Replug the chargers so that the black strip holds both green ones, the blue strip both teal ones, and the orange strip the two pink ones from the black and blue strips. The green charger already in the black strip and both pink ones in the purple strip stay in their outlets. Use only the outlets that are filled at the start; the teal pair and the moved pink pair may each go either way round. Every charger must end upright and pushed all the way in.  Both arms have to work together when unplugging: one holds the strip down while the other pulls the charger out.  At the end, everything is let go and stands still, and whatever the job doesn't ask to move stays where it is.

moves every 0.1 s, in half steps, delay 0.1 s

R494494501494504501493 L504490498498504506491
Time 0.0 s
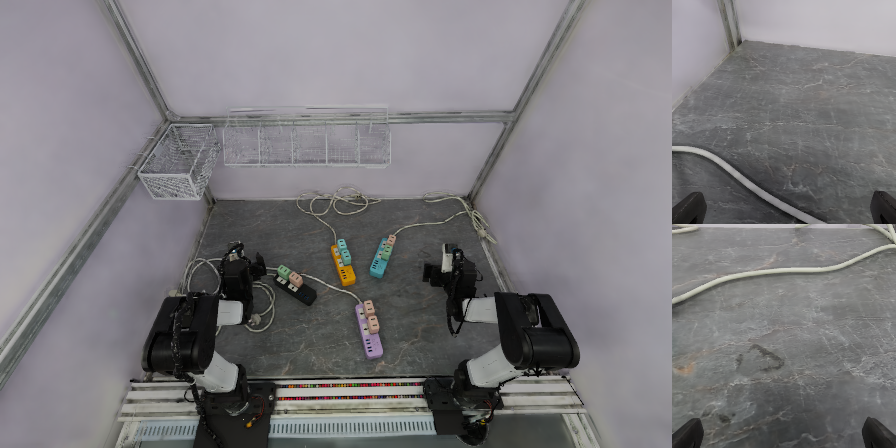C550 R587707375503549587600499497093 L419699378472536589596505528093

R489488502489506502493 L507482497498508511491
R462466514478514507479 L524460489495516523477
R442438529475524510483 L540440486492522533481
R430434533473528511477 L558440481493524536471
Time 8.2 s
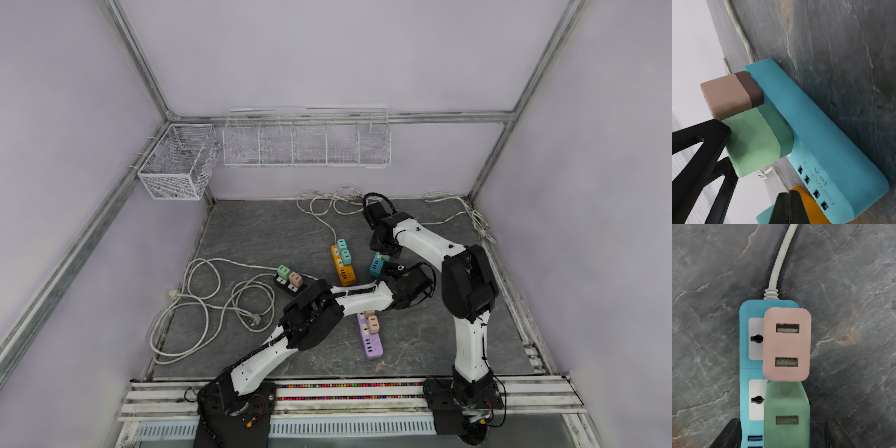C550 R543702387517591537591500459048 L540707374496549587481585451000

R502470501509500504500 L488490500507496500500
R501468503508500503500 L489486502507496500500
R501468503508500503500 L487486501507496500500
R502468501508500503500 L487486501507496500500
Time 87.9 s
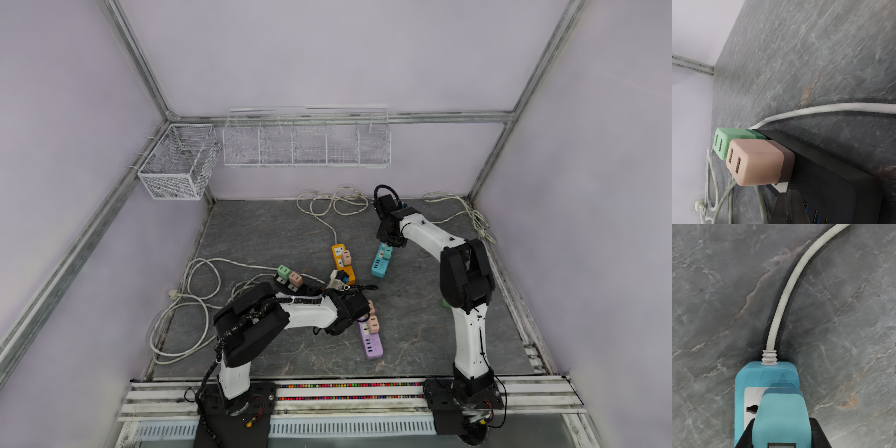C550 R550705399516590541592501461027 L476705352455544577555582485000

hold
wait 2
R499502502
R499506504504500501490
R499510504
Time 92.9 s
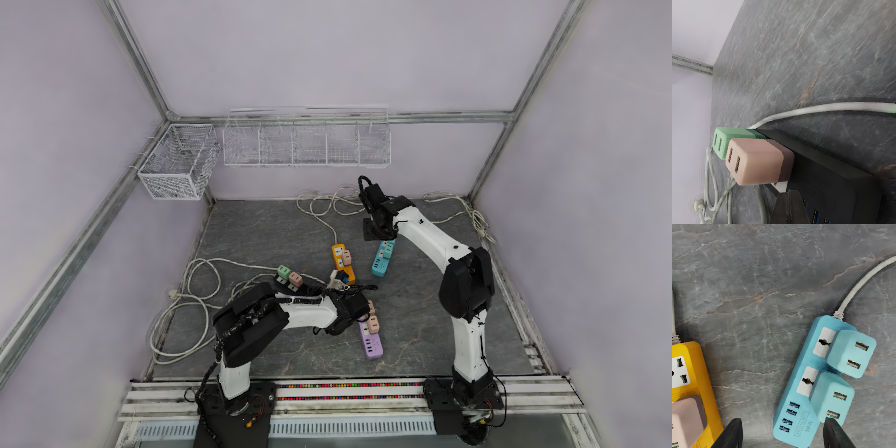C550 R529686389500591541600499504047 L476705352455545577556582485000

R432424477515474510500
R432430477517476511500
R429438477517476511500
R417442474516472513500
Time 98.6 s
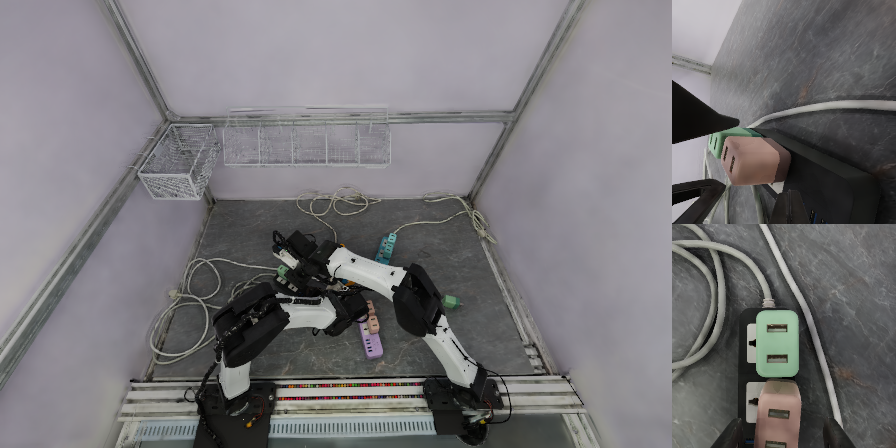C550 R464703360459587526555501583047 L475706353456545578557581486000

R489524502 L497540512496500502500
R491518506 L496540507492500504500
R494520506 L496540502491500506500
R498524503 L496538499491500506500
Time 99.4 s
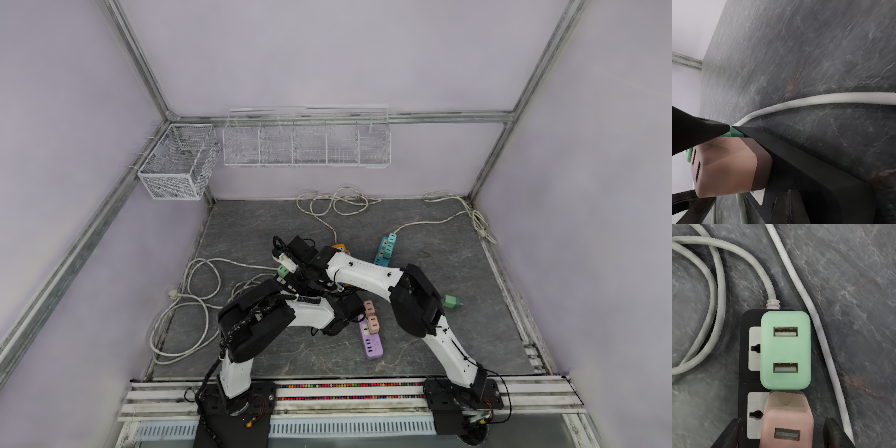C550 R463705360456586528555501584047 L473712353455547576556581483000

R502518501 L498526499492500504500
R502518501 L498524499492500504500
R500516500 L498524499492500504500
R500516500 L498524499492500504500
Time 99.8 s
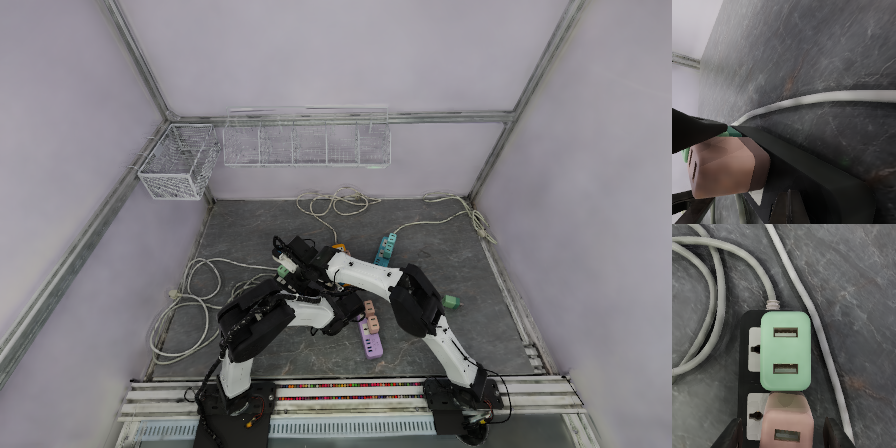C550 R463705360456586528555501584047 L473712353455547576556581483000

R500516500 L498524499492500504500
R501514498 L500524500493500503500
R501514498 L499524497492502502500
R501514498 L499524494490502501500
R501510498 L499524494489502498500
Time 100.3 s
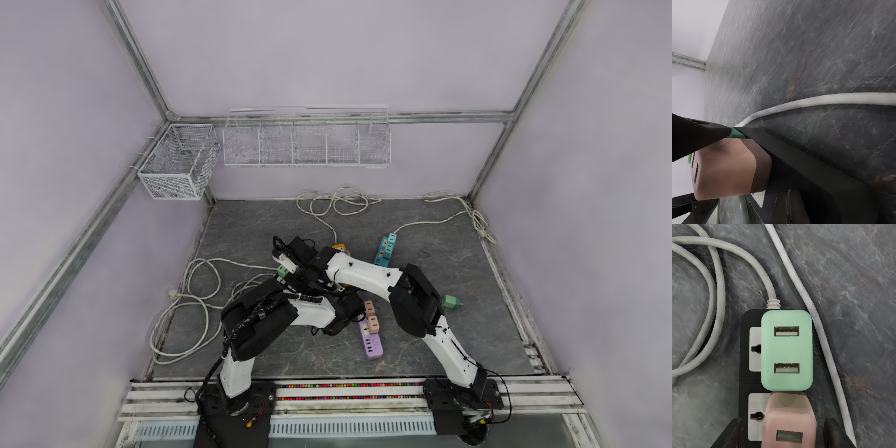C550 R463706360457586527555501583047 L473712354454545576554583484000

R502506501 L499524494489500498500
L499522494491500496500
L499522494492500497500
L499522494492500497500
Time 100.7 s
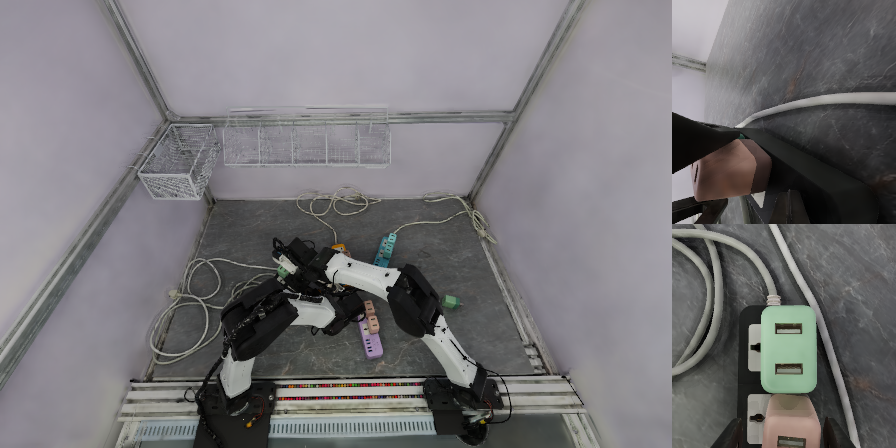C550 R463707360457586527555501583047 L473712354454545576553583484000

L499522494492500497500
R502500504 L500522493491500496500
R504500505 L500522493491500496500
R502500504 L500522493491500496500
R502500504 L499522494491500496500
R502500504503500499460 L499522494492500497500
R502500504503500499460 L499522494492500497500
R502502504501500498474 L500522493491500496500
R502502501500498500475 L500522493491500496500
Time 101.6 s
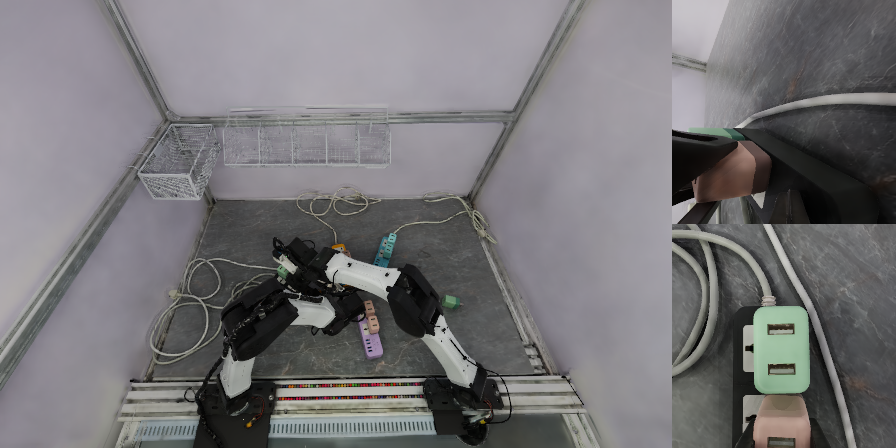C550 R463707360458586528556500583027 L473712354453545576553583484000

R500502500500498500475 L500522493491500496500
L500522493491500496500
R500496500 L499520494492500497500
R501488498 L499520494492500497500
R501482498 L500520493492500497500
R501476498 L499522494492500497500
R503470499 L499520494492500497500
R503466499 L499520494492500497500
R503466499 L500522493492500497500
R501468498 L500522493491500496500
R501466498 L500520493491500496500
R503468499 L500520493491500496500
R503468499 L500520493491500496500
R503468499 L500520493491500496500
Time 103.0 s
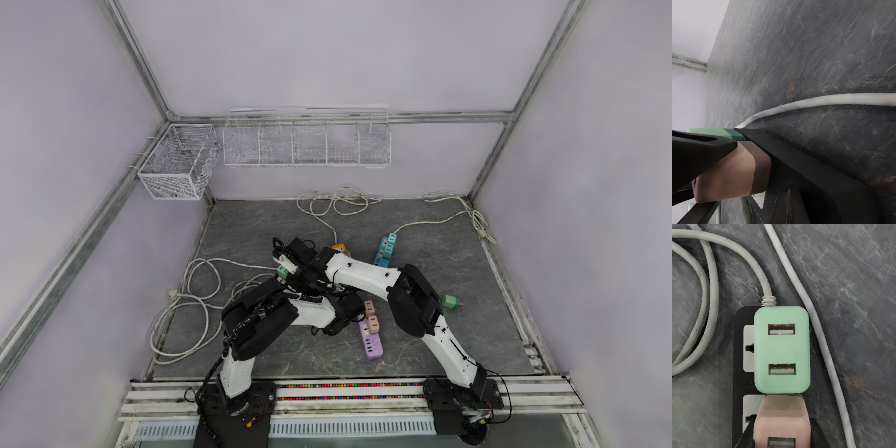C550 R463707360458586528556500583027 L473712354453545576553583484000

R501468498 L500522493491500496500
R501472498 L498522492491500496500
R500476500 L498522492489500498500
R499482502 L497522491489500498500
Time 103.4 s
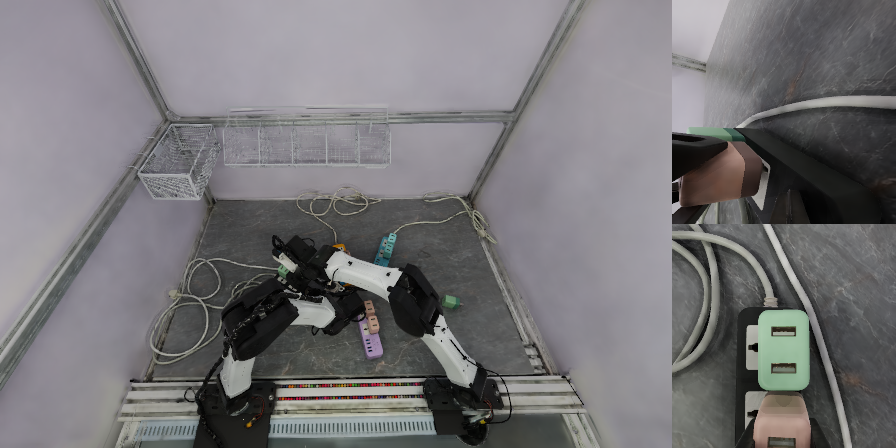C550 R464704360459587528555500583026 L473712354454545576554583484000

R499490502 L497520491491500499500
R499490502 L497520491489500498500
R497492501 L497520491489500498500
R499492502 L497520491489500498500
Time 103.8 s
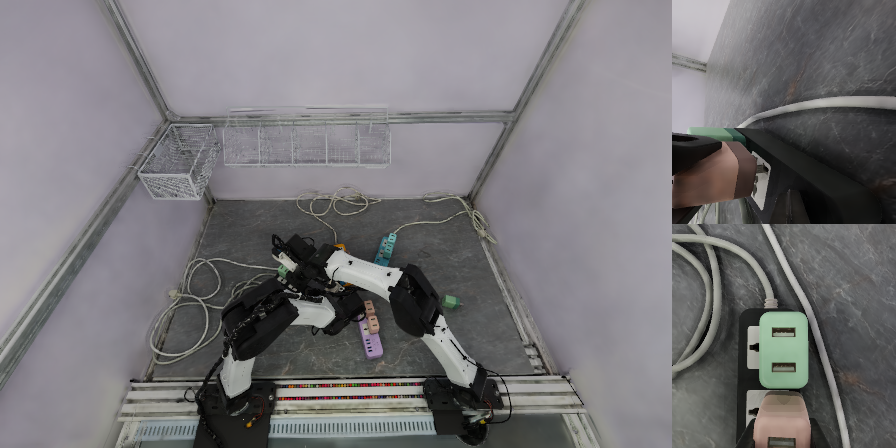C550 R464704360459587528555500583026 L473712354454545577554583484000

R499494502 L497520491489500498500
L497522491489500498500
R498504499 L497522491489500498500
R498508499 L497522491489500498500
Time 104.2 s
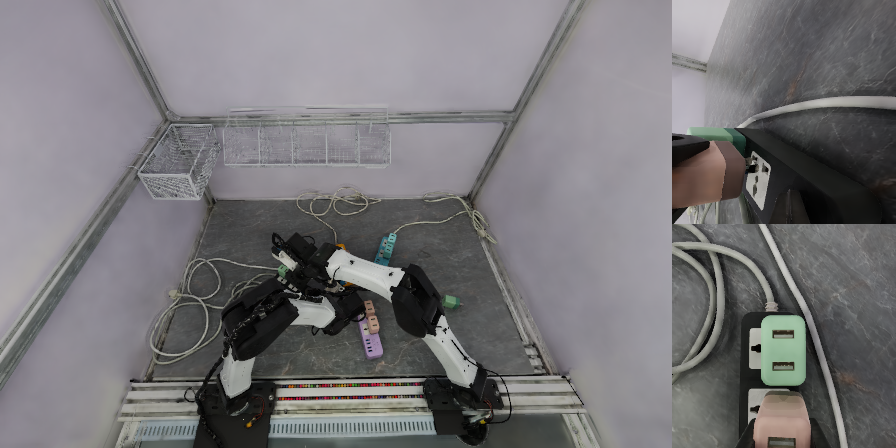C550 R463702360458586528555500583026 L473712354454545577554583484000

R500508500 L497520491489500498500
R497504501 L497520491489500498500
R496500502 L497522491489500498500
R496500502 L497522491489500498500
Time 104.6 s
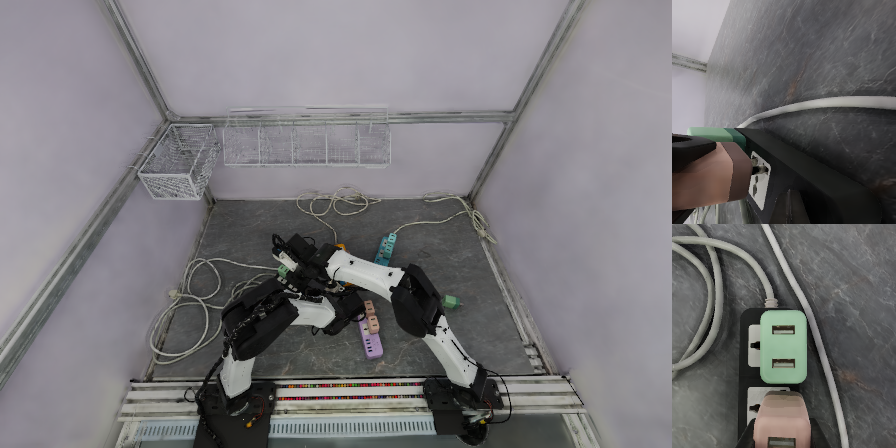C550 R464703360458587528555500583026 L473712354454545577554583484000

L497520491489500498500
L497520491489500498500
L497522491489500498500
L497522491489500498500
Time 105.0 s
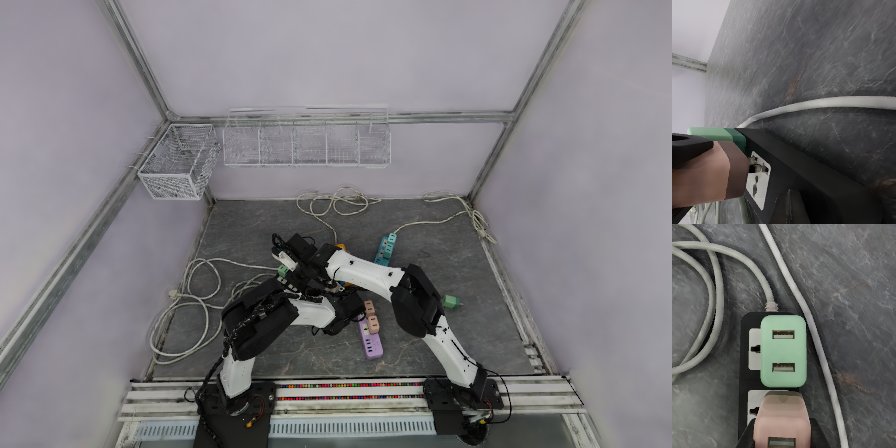C550 R463703360458586528555500583026 L473712354454545577554583484000

L497522491489500498500
R501490498 L497516493493500500500
R501478498 L497510498494500501500
R503464499500502500490 L502486497503500499500
R503450499500504500490 L511464495511500498500
R512426510501514503490 L512456489509500497500
R523408520501524503490 L511446483509500497500
R527416520499526502490 L510442485512500496500
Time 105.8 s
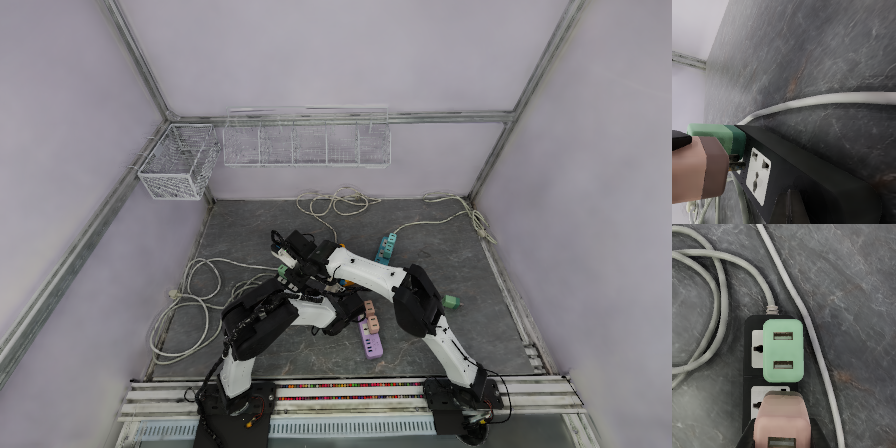C550 R463697361458586529557501582026 L473712353453546575554583483000

R543422529500530500490 L509436487515500495500
R560432540499532497490 L508430488515500495500
R572440547499534497490 L508428488516500494500
R576440555501534498490 L507432490513500494500
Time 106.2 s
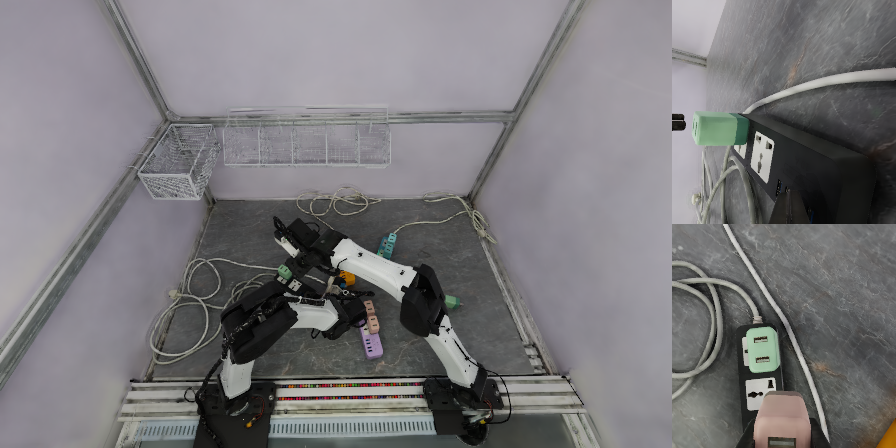C550 R468687365460585534567502574026 L473710349453546575553583483000

R579440554501534498490 L505438492513500494500
R575440554503530499490 L504444493512500496500
R575448554503530499490 L507446497512502496500
R579456554501530498490 L508448498512502496500
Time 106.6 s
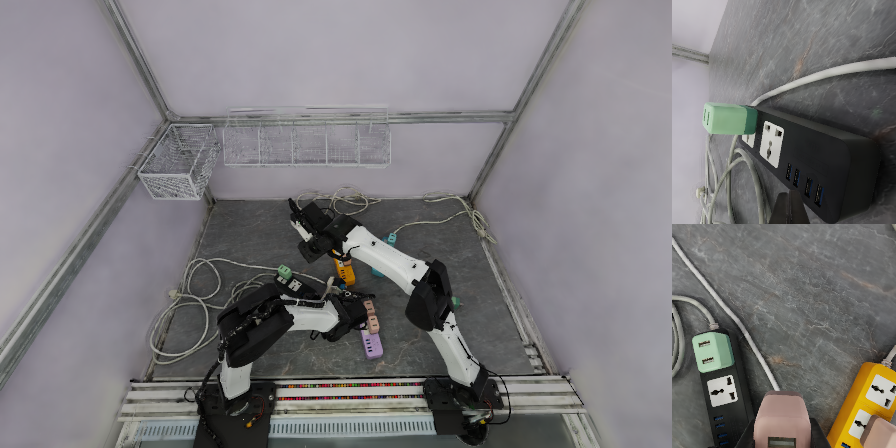C550 R479680374465585539577502564026 L472708347452547574553583482000

R579462554500530500490 L509450501513502494500
R580474557502532501490 L511450502514502493500
R581488556502532501490 L511450505514502493500
R576496552503532499490 L510450507516502494500
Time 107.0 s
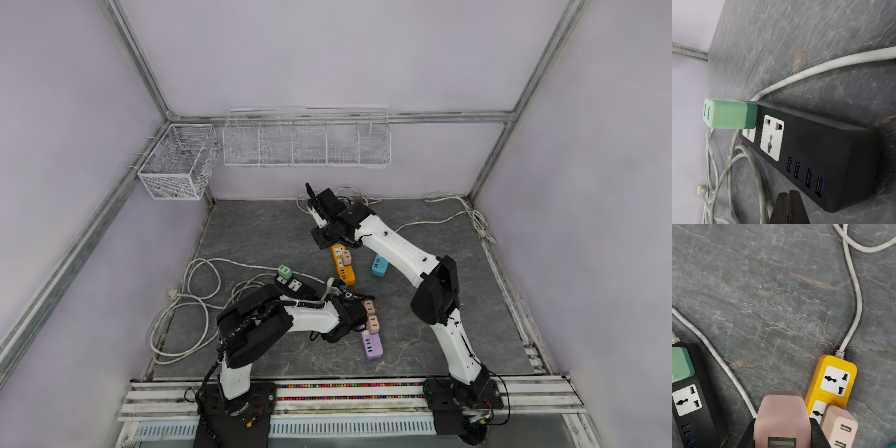C550 R490677384470585543585502553026 L472708346452548573553583481000

R567522547503532499490 L512450508516502494500
R557542547503532499490 L512452508516504494500
R551552543503530499490 L511456509515504495500
R537556539506528502490 L504468508513502499500
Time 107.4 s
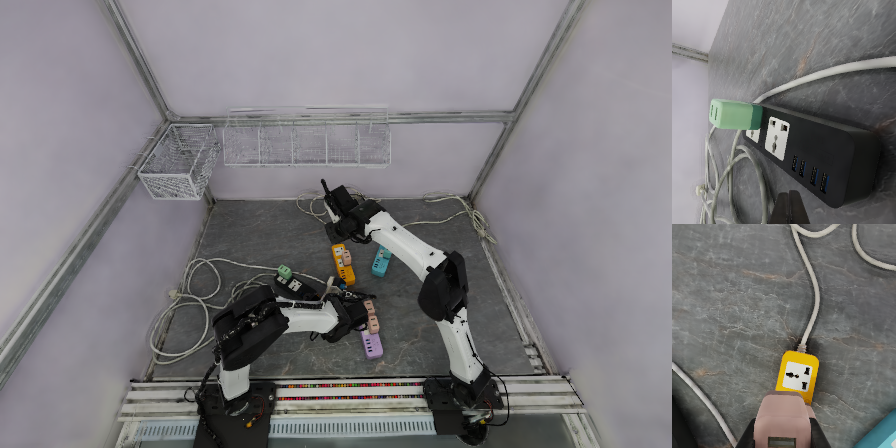C550 R500684389478586545591502541026 L473704346454548575556581483000

R526552534508526503490 L500482507509502504500
R517548525508524503490 L499492504506500506500
R510532525509522504490 L499496502
R506526523509518504490
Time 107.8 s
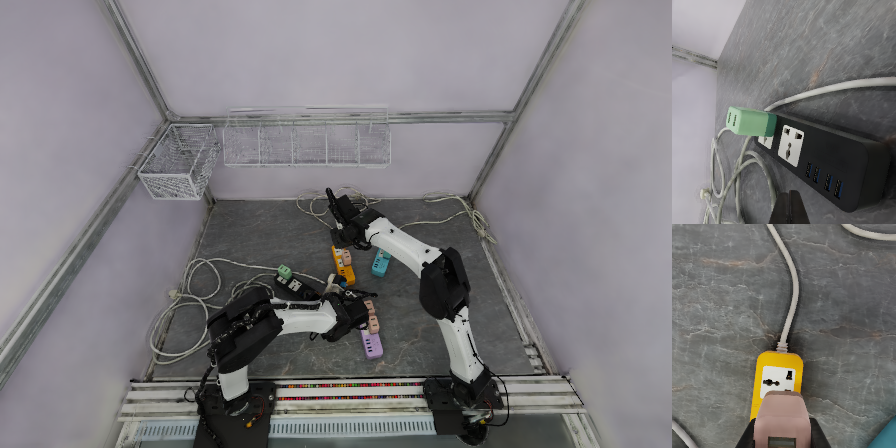C550 R503694391482586547594502533026 L474701347454544577556582486000

R505524518508514503490 L498506499
R505524515506512502490 L498508499
R504522512504510501490 L498508499
R504520512504508501490 L500508500
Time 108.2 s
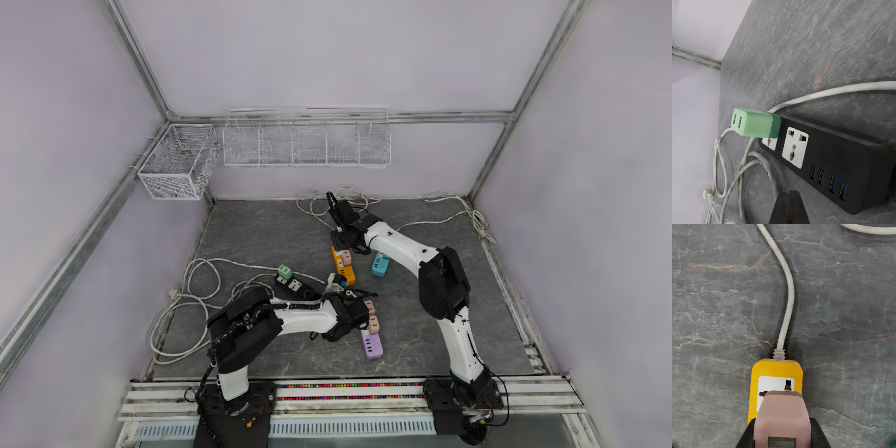C550 R503697392482585549595503530026 L474701347454543577555582487000

R503518509504508498490 L500508500
R504522508502508497490 L500506500
R503524507502508497490
R506526506502506497490
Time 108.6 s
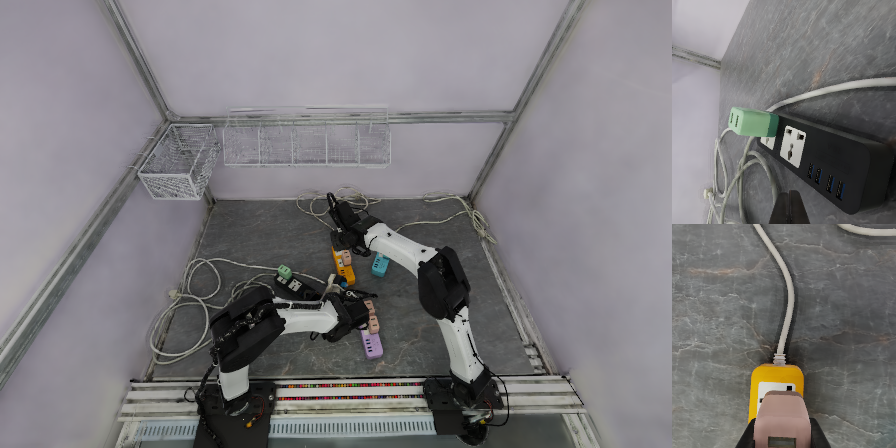C550 R503698393481584551596504529026 L474702347453543577554583486000

R507526504501506496490
R507522504501506496490
R506516506501506496490
R508516505501506496490
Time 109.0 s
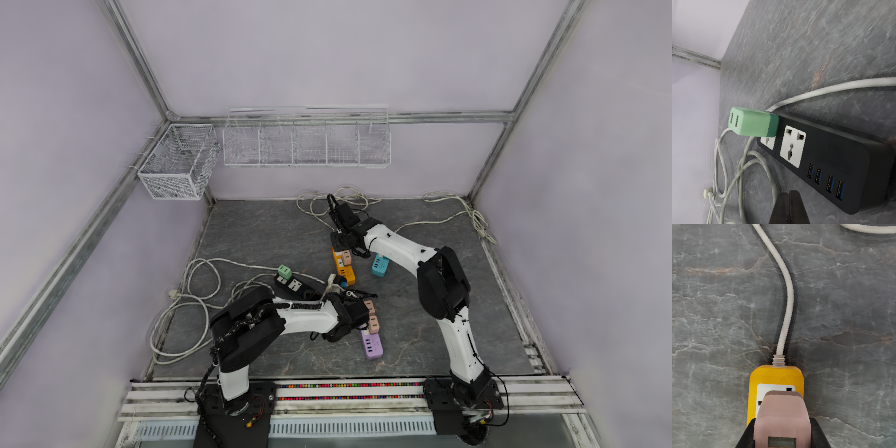C550 R503699393481584551596504529026 L474702347453543577554583486000

R507516504501506496490
R507516504499506497490
R505516503
R503518499
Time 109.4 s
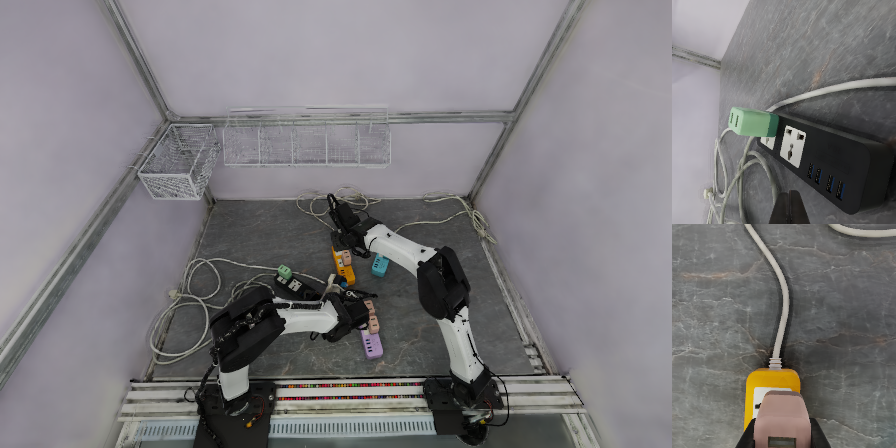C550 R504699394483584552596503526026 L474702347453543577554583486000

R503518499
R501516498
R501512498
R501506498
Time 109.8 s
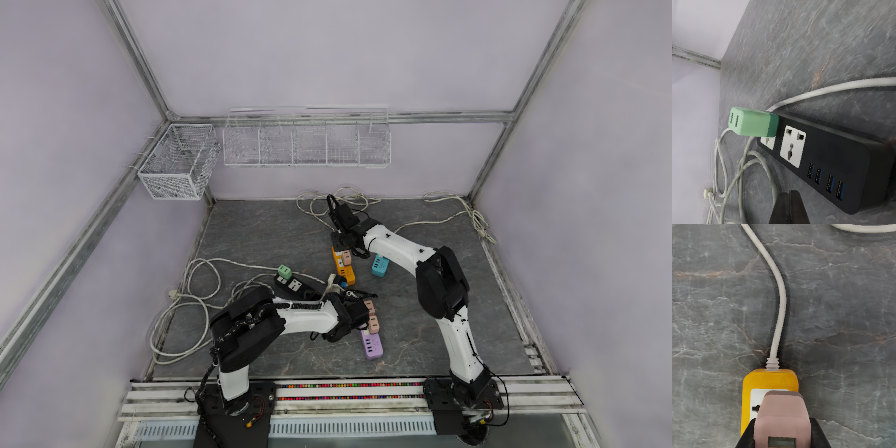C550 R504700394484584552597503525026 L474702347453543577554583486000

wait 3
R498504499497500498490
R497508501
R497510501496500495490
R497502501
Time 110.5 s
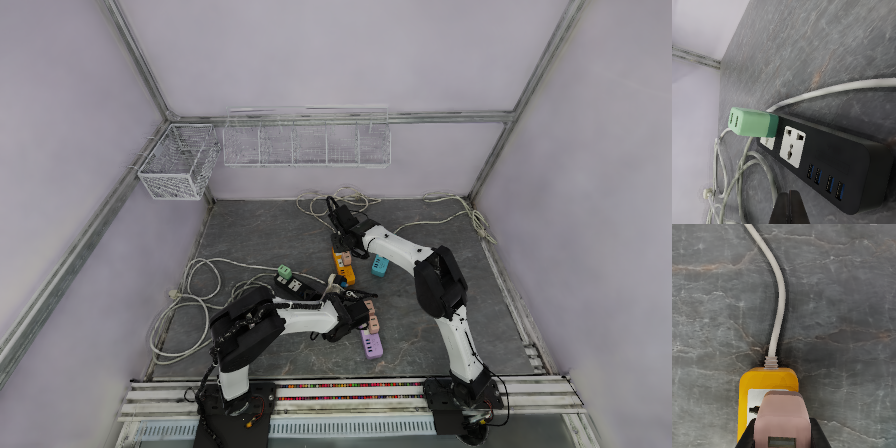C550 R504703394485585550597502525026 L474702347453543577555583487000

R496494502
R497492501
R497496501498500499490
R497500501
R497502501
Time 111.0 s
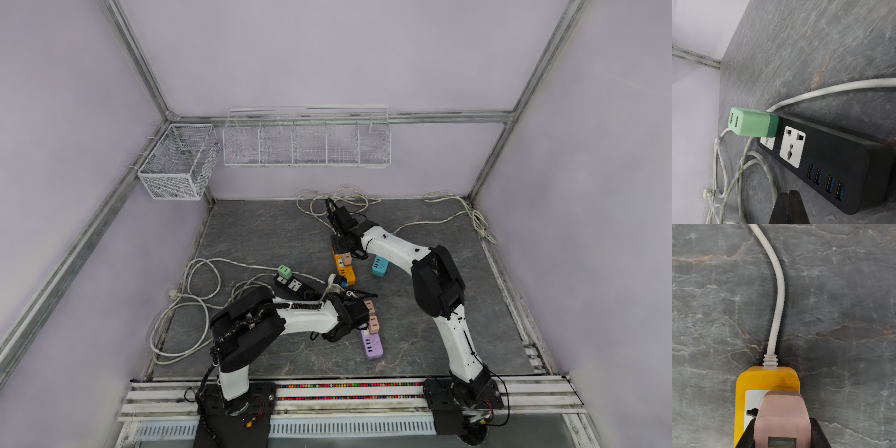C550 R504705394486586549597501525026 L474702347453543577555583487000

R497502501
hold
hold
hold
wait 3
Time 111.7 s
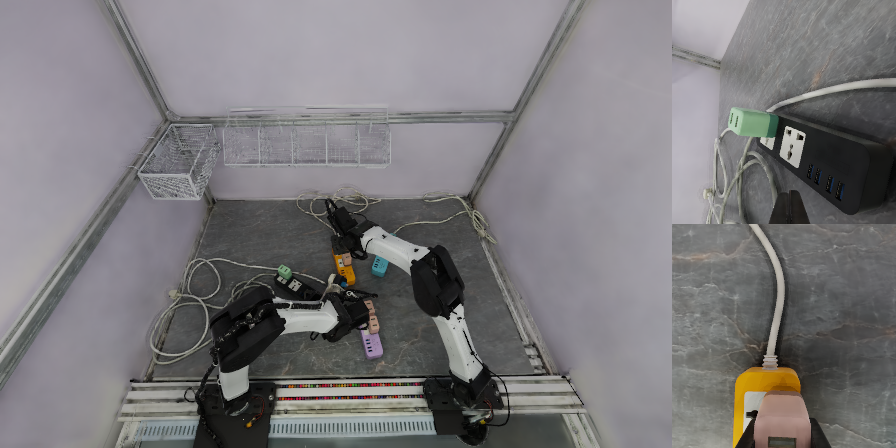C550 R504705394486586549597501525026 L474702347453543577555583487000

hold
R497502501502498501490
R496506502505498503490
R498510503
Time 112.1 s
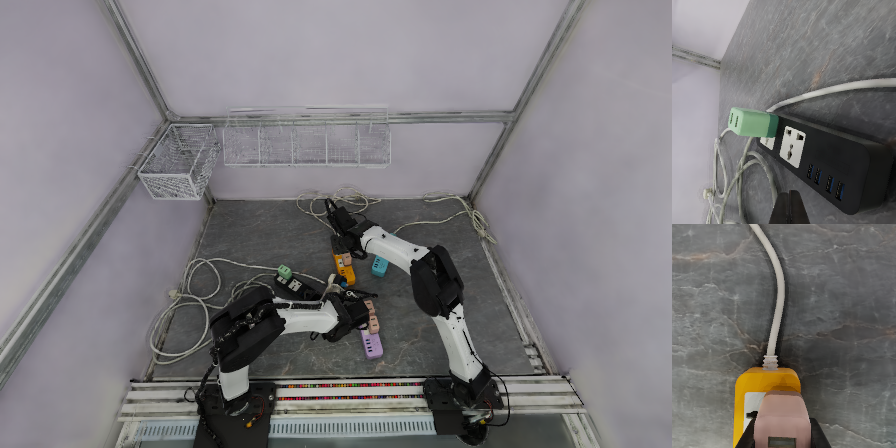C550 R504705394486586549597501525026 L474702347453543577555583487000

R498514503
R499518497502498501490
R503524492498498499490
R505524489
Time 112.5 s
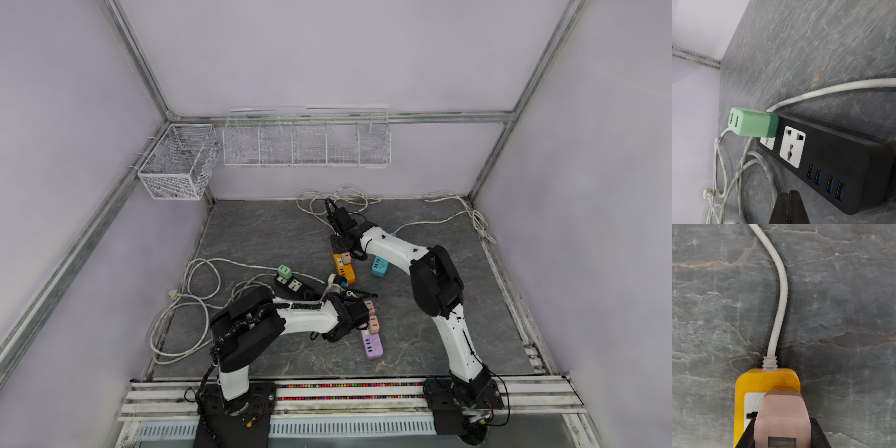C550 R503705395485585551597502525026 L474702347453543577555583487000

R506530487495498497490
R508536484493498496490
R508536484492498495490
R508536484492498495490
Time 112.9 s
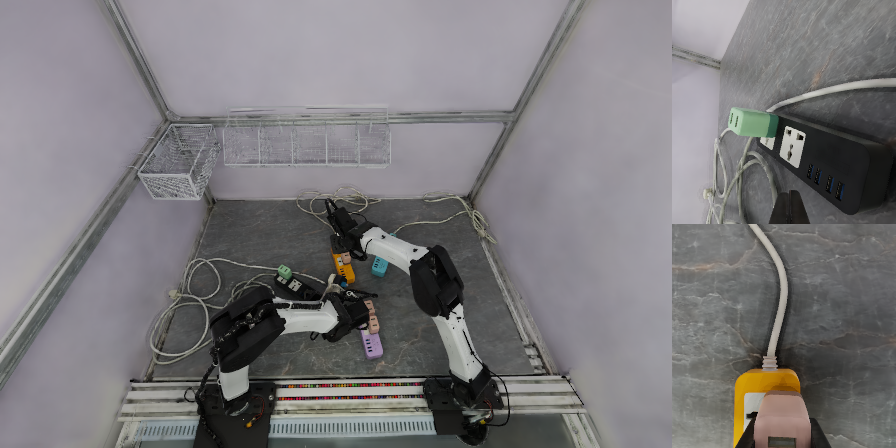C550 R503705395485584552597502525026 L474702347453543577555583487000

R508536484492498495490
R508536484492498495490
R508536484492498495490
R508536484492498495490
R508534484492498495490
R508532484492498495490
R507524486492498497490
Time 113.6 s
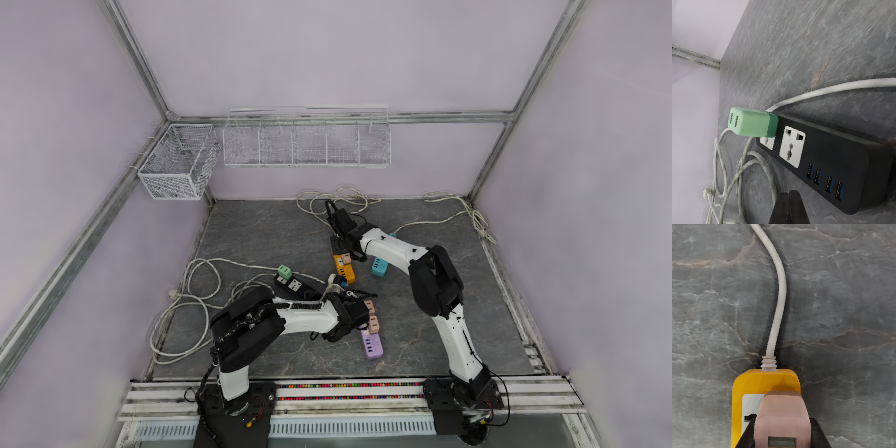C550 R503707395485584552597501525026 L474702347453543577555583486000

R507524486492498497490
R507524486492498497490
R507524486492498497490
R507524486492498497490
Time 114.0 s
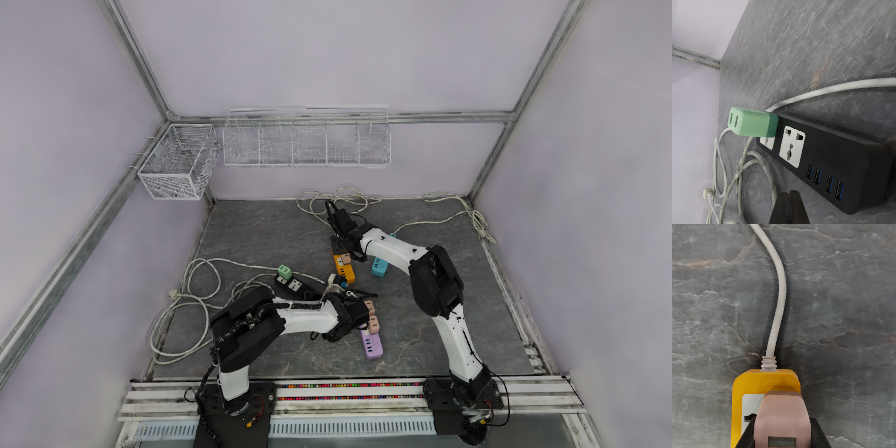C550 R503707395485584552597502525026 L474702347453543577555583486000

R507524486492498497490
R507524486491498496490
R507524486491498496490
R507524486491498496490
R507524486491498496490
R502508494497498498490 L492498487
R497490505500498500490 L482496473
R497488505 L465494451
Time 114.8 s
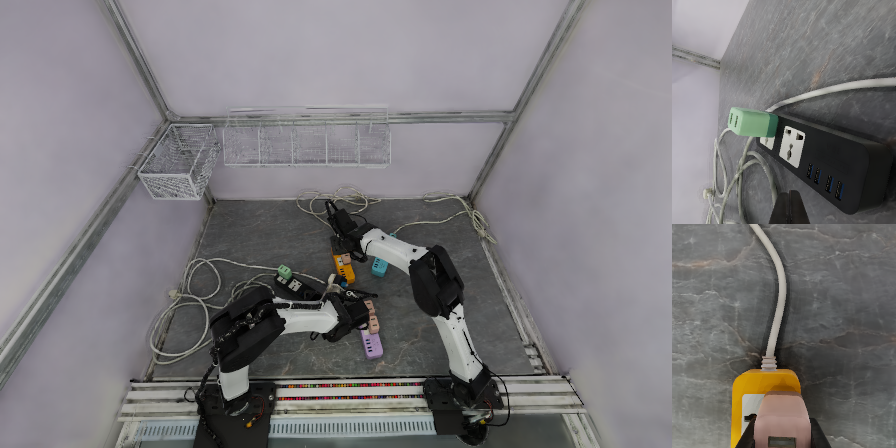C550 R503707395485584552597502525026 L474702347454543577555583486000

R497486505 L448492430
R496484507502498501490 L446488433
R497484505502498501522 L442486431
R497484505502498501522 L437488428
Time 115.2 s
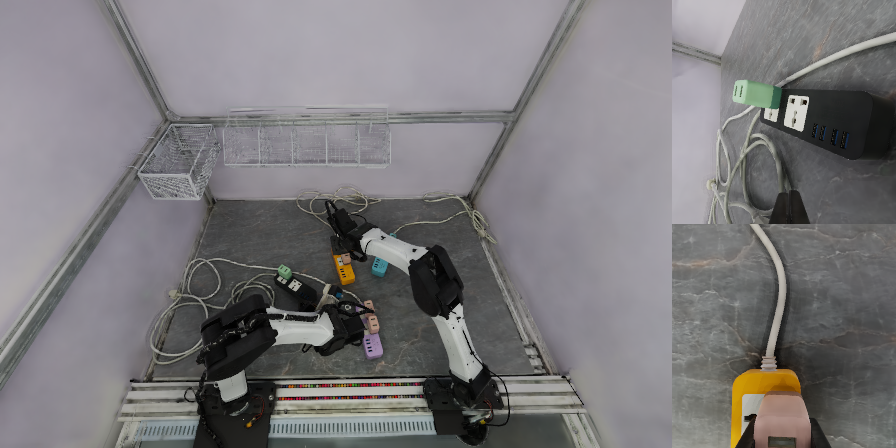C550 R503707395485584552597501525028 L469701338455544578554583485000

R497482505502498501519 L438492430
R495464508505498503500 L435494428
R492446512508498505500 L430496428501494498500
R490440512510498507500 L433498434500494500500
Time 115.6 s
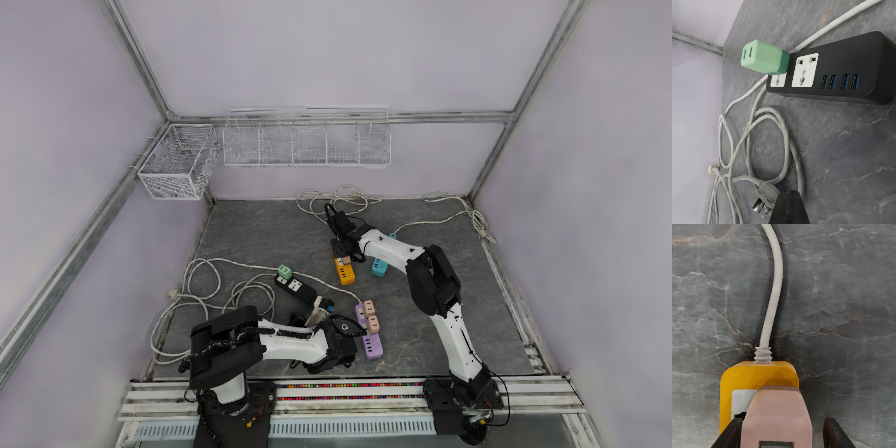C550 R504711393488587548597499525047 L463701327457544579555582485000

R488428514509498508500 L438500445500492500500
R488416514509498508500 L446502455502490501500
R488402514509498508500 L456502469501492503500
R491396511508496505500 L463498483501492506500
